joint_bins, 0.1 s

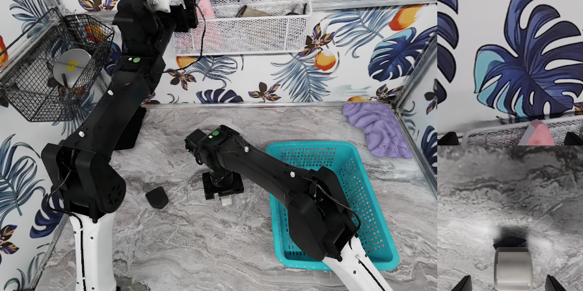R joints 49 145 134 -78 0 33, 323 64 47, 0 1 -100, 26 -96 -1, 59. L joints -12 129 134 9 0 0, 646 173 470, 95 -19 23, -19 -98 0, 85. Camera 0 -4 692, 61 12 -78, 8 -99 -9

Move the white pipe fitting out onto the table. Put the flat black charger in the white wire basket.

128 124 127 128 129 131 164 128 113 108 128 126 127 233
